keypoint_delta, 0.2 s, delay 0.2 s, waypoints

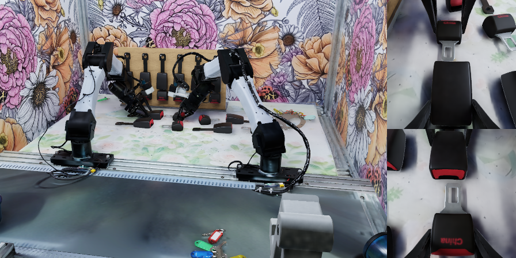R -54 575 1558, -60 79 13, 20 -1 98, 50. L -197 574 1584, 78 61 -17, -21 0 -98, 47. Camera 595, 0 38 93, 100 0 0

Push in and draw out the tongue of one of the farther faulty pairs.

R482502498509501541494502461 L500499501508502542489502456
